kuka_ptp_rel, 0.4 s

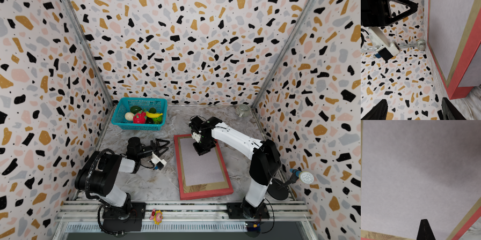R joints 40 104 88 -73 -1 14, 258 -86 119, 0 1 -100, 43 -90 -1, 0. L joints -11 91 20 57 56 104, 293 108 135, 39 -91 -12, 1 14 -99, 65. Camera -136 54 862, 65 -2 -76, 0 -100 2

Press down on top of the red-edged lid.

R: PTP_REL {A1 0.41, A2 0.93, A3 0.01, A4 0.56, A5 0.07, A6 0.27}
L: PTP_REL {A1 0.34, A2 -3.11, A3 0.27, A4 -2.84, A5 -0.08, A6 -0.48}
L: GRIP(65.8)
